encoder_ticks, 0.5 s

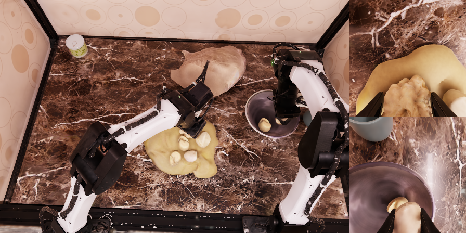R joints 3 117 98 -83 15 94, 339 -360 108, -22 -25 -94, -97 11 20, 32. L joints -48 128 102 -49 -1 -9, 339 -50 54, 19 -17 -97, -61 -79 2, 65. Camera -2 8 866, 42 -1 -91, -1 -100 0
2080,3376,3158,1105,2218,3118,32,1498,3502,3204,1489,2035,1948,65

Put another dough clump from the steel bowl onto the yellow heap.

2081,3376,3157,1108,2219,3114,30,1498,3491,3199,1493,2025,1947,66
